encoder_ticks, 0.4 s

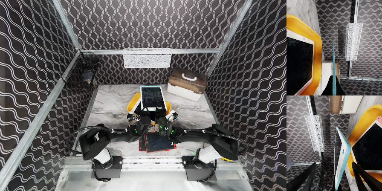R joints 60 86 37 39 54 96, 308 -46 209, 99 9 -11, -10 -4 -99, 87. L joints -59 88 37 40 -52 -97, 316 45 201, 99 -10 -12, 12 -6 99, 5. Camera -133 59 897, 63 0 -77, 0 -100 -1
2730,3030,2470,2493,2666,3144,87,1379,3051,2471,2500,1455,947,5

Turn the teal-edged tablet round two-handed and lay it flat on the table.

2651,2732,2260,2402,2382,3140,88,1461,2991,2382,2596,1701,985,0
